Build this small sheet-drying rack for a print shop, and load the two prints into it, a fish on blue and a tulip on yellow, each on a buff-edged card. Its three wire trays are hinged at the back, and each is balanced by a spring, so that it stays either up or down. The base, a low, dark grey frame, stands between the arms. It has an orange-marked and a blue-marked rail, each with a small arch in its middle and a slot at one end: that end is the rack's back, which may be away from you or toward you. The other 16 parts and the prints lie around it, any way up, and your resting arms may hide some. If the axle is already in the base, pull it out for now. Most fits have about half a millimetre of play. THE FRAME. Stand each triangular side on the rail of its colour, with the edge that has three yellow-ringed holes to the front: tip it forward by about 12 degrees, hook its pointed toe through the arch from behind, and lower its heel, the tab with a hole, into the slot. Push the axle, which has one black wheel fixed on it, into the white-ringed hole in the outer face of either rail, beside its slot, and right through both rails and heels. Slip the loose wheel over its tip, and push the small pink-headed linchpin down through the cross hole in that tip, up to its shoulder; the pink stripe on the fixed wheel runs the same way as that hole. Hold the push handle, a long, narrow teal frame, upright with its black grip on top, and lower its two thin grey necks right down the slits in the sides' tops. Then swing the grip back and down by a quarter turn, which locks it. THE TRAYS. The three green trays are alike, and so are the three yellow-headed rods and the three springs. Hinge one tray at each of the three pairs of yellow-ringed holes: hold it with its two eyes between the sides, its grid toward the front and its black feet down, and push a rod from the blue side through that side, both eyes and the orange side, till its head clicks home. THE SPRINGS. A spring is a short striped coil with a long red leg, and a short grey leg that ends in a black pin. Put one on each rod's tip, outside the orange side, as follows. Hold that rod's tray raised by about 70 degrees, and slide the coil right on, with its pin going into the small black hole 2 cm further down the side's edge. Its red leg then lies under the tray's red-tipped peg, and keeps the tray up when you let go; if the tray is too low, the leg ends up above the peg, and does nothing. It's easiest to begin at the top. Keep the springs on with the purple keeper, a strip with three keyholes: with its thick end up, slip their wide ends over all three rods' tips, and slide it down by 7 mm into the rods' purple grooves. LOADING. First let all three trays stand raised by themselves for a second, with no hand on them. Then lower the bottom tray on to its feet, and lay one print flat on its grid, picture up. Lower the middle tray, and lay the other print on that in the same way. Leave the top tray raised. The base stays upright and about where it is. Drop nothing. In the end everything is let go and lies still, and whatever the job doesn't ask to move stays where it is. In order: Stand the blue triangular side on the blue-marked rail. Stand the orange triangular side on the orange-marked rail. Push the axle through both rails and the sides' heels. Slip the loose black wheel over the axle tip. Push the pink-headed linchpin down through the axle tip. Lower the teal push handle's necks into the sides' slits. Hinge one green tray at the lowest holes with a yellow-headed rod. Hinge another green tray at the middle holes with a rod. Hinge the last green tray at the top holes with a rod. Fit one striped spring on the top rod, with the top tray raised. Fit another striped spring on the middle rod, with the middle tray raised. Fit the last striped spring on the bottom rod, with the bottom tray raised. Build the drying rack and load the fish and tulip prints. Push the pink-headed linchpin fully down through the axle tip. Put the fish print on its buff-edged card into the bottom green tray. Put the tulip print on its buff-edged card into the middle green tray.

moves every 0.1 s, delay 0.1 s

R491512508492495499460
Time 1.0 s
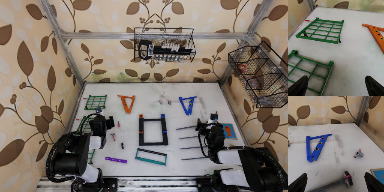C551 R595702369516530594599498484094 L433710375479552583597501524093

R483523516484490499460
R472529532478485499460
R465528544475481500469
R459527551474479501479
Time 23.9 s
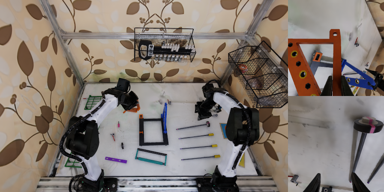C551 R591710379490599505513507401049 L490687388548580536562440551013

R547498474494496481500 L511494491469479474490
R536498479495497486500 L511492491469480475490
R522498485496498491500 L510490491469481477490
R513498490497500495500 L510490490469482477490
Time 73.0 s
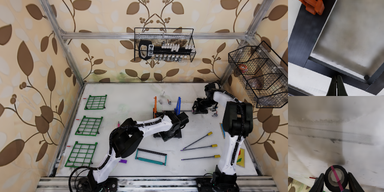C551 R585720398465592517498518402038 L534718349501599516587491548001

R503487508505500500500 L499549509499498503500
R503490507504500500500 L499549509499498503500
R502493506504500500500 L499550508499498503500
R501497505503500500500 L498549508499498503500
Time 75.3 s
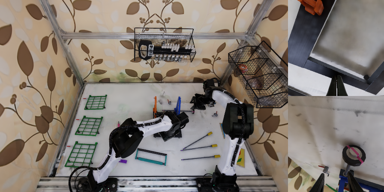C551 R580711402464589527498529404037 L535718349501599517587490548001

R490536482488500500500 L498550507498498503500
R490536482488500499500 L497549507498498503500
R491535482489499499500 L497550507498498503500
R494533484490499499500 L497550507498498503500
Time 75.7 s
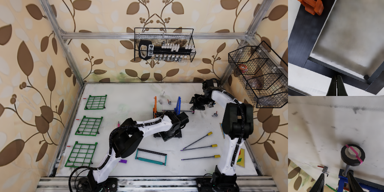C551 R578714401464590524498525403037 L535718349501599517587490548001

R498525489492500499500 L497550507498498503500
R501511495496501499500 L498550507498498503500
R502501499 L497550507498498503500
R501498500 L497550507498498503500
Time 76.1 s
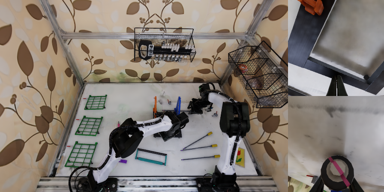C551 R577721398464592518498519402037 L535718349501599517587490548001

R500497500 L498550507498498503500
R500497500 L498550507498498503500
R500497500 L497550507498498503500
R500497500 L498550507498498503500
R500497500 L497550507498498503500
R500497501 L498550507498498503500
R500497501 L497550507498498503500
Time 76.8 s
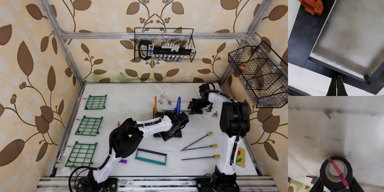C551 R577721397464592517498518402037 L535718349501599517587490548001

R500497501 L497550507498498503500
R500497502 L497550507498498503500
R500497502 L498549507498498503500
R500497502 L497550507498498503500
R500497502 L498550507498498503500
R500498502 L497550507498498503500
R500498502501500500521 L497550507498498503500
R500498502501500500521 L497550507498498503500
R500498501501500500512 L498550507498498503500
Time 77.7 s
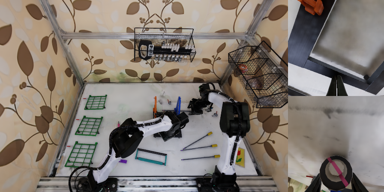C551 R577721398464592518498518402057 L535718349501599517587490548001

L498549507498498503500
L497550507498498503500
L497550507498498503500
R500498501 L497550507498498503500
R500498502502499500500 L498550507498498503500
R506494505505498500500 L497550507498498503500
R513490508508498500500 L497549507498498503500
R521484513516498500500 L497550507498498503500
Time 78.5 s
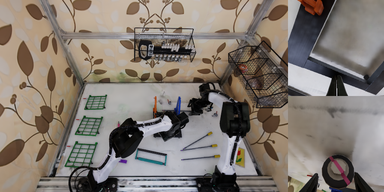C551 R578719399464591520499521402058 L535718349501599517587490548001

R526481516521498500500 L497550507498498503500
R530481513527496499500 L497550507498498503500
R530481513531494498500 L498550507498498503500
R525491505529487494500 L498550507498498503500
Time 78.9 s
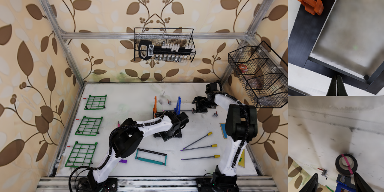C551 R586713400465585538499541409058 L535718349501599517587490548001

R521499501527480490500 L497550507498498503500
R514505498522473486500 L497550507498498503500
R508508495518468484500 L497550507498498503500
R506505498517466483495 L497550507498498503500
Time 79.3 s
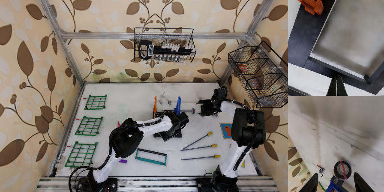C551 R592714398464580548525558422057 L535718349501599517587490548001

R504504498517465482495 L497550507498498503500
R504505498516464482495 L497550507498498503500
R503507497516464482495 L497550507498498503500
R503508497515463482495 L498550507498498503500
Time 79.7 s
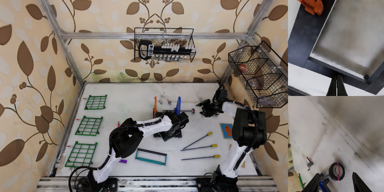C551 R593714398462579548554561442051 L535718349501599517587490548001

R503509497515463482495 L498550507498498503500
R503510497514463482495 L497550507498498503500
R502510498515463483495 L497550507498498503500
R502511500515464483495 L497550507498498503500
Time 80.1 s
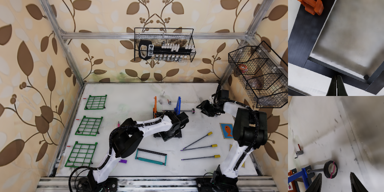C551 R594714397461579547579555474044 L535718349501599517587490548001

R502513499515464484495 L497550507498498503500
R502514499514465485495 L497550507498498503500
R502514500514466486495 L497550507498498503500
R500513502512471488495 L497550507498498503500
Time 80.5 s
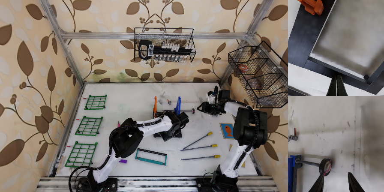C551 R595714397459579546591541509036 L535718349501599517587490548001

R498513503511475490495 L497550507498498503500
R491517500506483495495 L498550507498498503500
R485520498502489499495 L497550507498498503500
R487519498500493501495 L497549507498498503500
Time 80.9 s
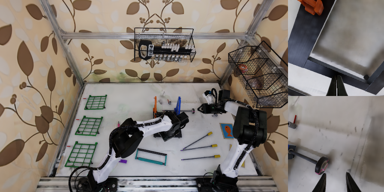C551 R595715398459579546591531529029 L535718349501599517587490548001

R489519497499495502495 L497550507498498503500
R492519496498497503495 L497550507498498503500
R494519496497498503495 L498550507498498503500
R494519496497498503495 L497550507498498503500
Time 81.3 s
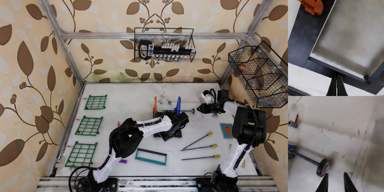C551 R594715398458578546590530531022 L535718349501599517587490548001

R494519495497498503495 L497550507498498503500
R494516495497498503495 L497550507498498503500
R495508497499498502495 L497550507498498503500
R497500501501498501495 L498550507498498503500
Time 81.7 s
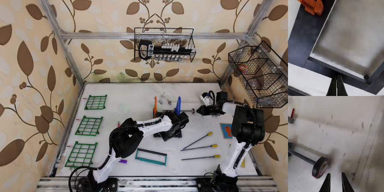C551 R593720397456579543589533531015 L535718349501599517587490548001

R498498501501499501495 L497550507498498503500
R499499500500500501495 L497550507498498503500
R500499500500500500495 L498550507498498503500
L497549507498498503500
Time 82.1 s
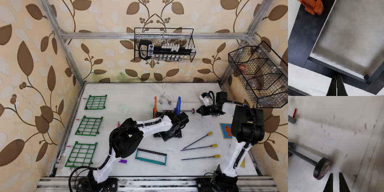C551 R592720397455578543589533532005 L535718349501599517587490548001

L497550507498498503500
L497550507498498503500
L497550507498498503500
R498500501 L498550507498498503500
R495500501500499500500 L497550507498498503500
R495501501 L497550507498498503500
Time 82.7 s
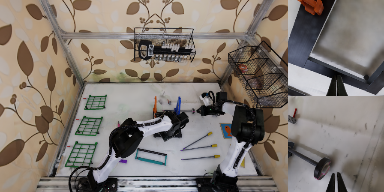C551 R592720397455578543588533533003 L535718349501599517587490548001

R495501501 L498550507498498503500
R494501501501500500500 L497550507498498503500
R496501501 L497550507498498503500
R494502501 L497550507498498503500
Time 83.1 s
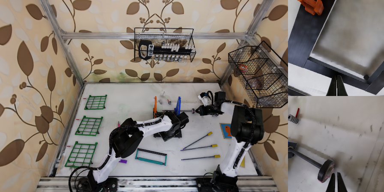C551 R589720397454578543588533535003 L535718349501599517587490548001

R494500501 L497550507498498503500
R496500501 L497550507498498503500
R495500501 L498550507498498503500
R495500501 L497550507498498503500
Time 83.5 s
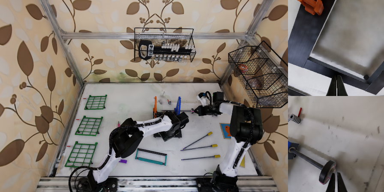C551 R587720397453577543587533535003 L535718349501599517587490548001

R496500501 L497550507498498503500
R496500500 L497550507498498503500
R496499501 L497550507498498503500
R498499501 L497550507498498503500
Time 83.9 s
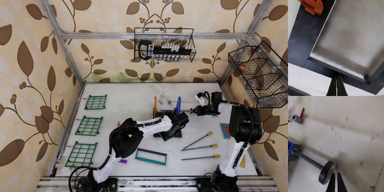C551 R585721397453577542587534536003 L535718349501599517587490548001

R497498501500502498500 L497550507498498503500
R496498501500503498500 L497550507498498503500
R498498501500503498500 L497550507498498503500
R497497501500503498500 L497550507498498503500
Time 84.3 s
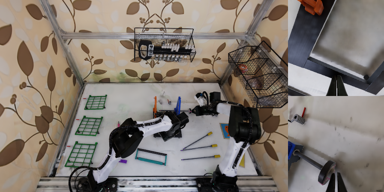C551 R582721397452577542587534536003 L535718349501599517587490548001

R498496502500503498500 L497550507498498503500
R499496502501503498500 L497550507498498503500
R498495502501503498500 L497550507498498503500
R497495502501503498500 L497550507498498503500
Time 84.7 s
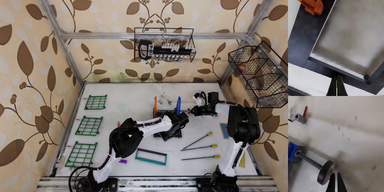C551 R581722397453578541587534535003 L535718349501599517587490548001

R499494502501503498500 L497550507498498503500
R498494503501503499500 L497550507498498503500
R498493503502503499500 L497550507498498503500
R499493503502503498500 L498550507498498503500
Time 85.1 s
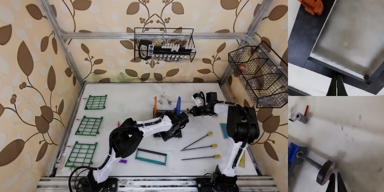C551 R579722397453578541587535535003 L535718349501599517587490548001

R497493502502502498500 L497550507498498503500
R496492503502503498500 L497550507498498503500
R498492503502503498500 L497550507498498503500
R498492504502503498500 L497550507498498503500
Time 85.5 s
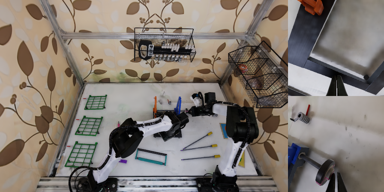C551 R576723396453578540587535535003 L535718349501599517587490548001

R498491504502503498500 L498550507498498503500
R499491504503503498500 L497550507498498503500
R498491504503503498500 L497550507498498503500
R497490504503503498500 L497550507498498503500
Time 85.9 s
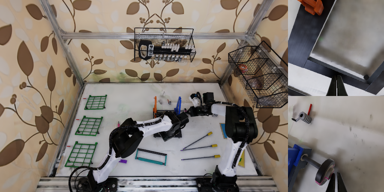C551 R575723396453579540587535535003 L535718349501599517587490548001

R499489504503503498500 L497550507498498503500
R498489505503503499500 L497550507498498503500
R498489505503503499500 L497550507498498503500
R499489505503503498500 L497550507498498503500
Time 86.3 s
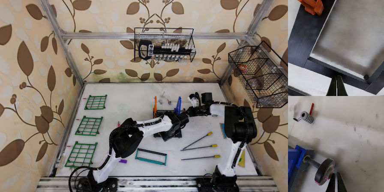C551 R573723396453579540587535535003 L535718349501599517587490548001

R497489504503503498500 L497550507498498503500
R497489504503503498500 L497550507498498503500
R499489504503503498500 L497550507498498503500
R498488505503503499500 L497550507498498503500
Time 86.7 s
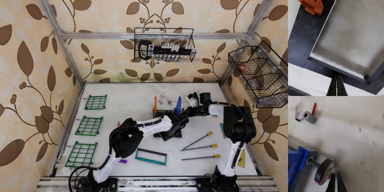C551 R570723396453579539587535535003 L535718349501599517587490548001

R498488505504503499500 L497550507498498503500
R498488505504503498500 L497550507498498503500
R497488505504503498500 L497550507498498503500
R497487506504503498500 L497550507498498503500
